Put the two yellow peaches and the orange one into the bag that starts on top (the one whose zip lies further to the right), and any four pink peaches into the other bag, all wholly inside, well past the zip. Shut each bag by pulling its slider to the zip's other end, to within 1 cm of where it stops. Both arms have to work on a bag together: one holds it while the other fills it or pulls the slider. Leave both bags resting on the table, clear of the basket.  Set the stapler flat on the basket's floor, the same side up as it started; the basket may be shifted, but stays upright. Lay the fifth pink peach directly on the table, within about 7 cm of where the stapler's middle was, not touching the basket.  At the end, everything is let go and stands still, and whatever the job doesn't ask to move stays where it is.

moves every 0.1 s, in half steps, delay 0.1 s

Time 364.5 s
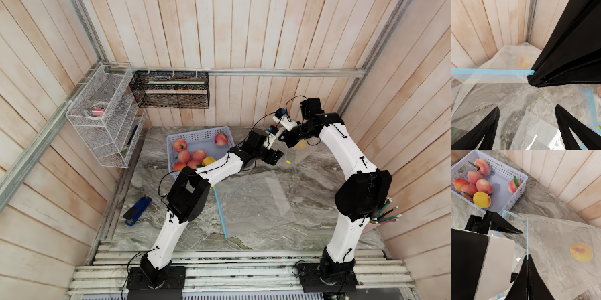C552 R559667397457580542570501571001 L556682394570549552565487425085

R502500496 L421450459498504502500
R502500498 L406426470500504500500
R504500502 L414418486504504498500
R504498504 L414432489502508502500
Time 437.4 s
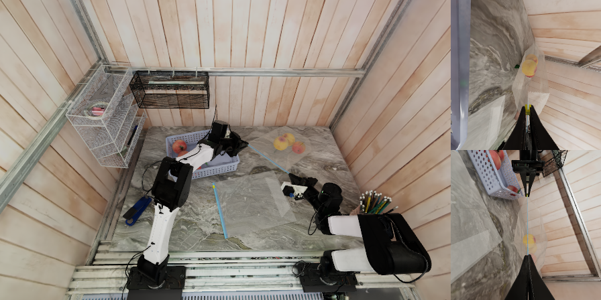C552 R570688366454517587532412534002 L527690409580545539533412534007

L475498531502494502494
L477498529502494502494
L481498526502494502494
L482500522502492502494
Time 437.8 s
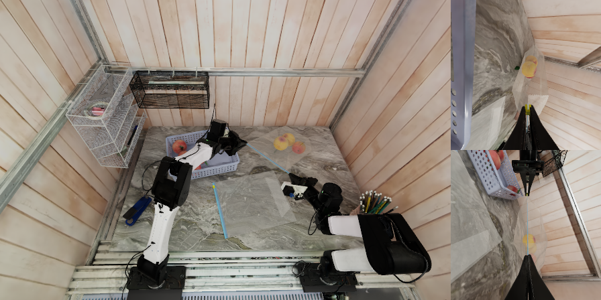C552 R570688366454517587532411534002 L526690410580545539533412534007

L482500522502492502494
L482500522502492502494
L482500522502492502494
L482500522502492502494
L482498520502492502494
L482498520502492502494
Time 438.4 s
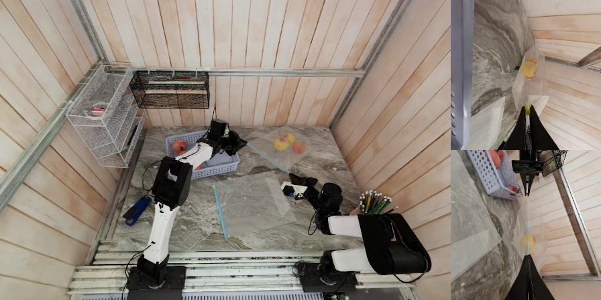C552 R570688366455517587532411534001 L526690411581545539533412534007

L482498520502492502494
L482498518502492502514
L482498518504492502508
L482498518504492502506
